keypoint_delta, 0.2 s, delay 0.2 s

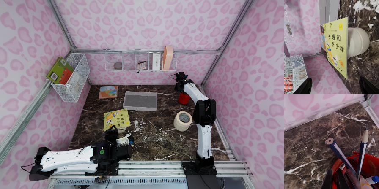R 344 762 688, 33 79 52, 89 -7 -45, 8. L -163 698 279, -7 48 87, 8 88 -48, 78. Camera 880, 0 77 64, 100 0 0

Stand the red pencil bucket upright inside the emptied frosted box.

R462443463490478530479481541 L501499501500505497499497501
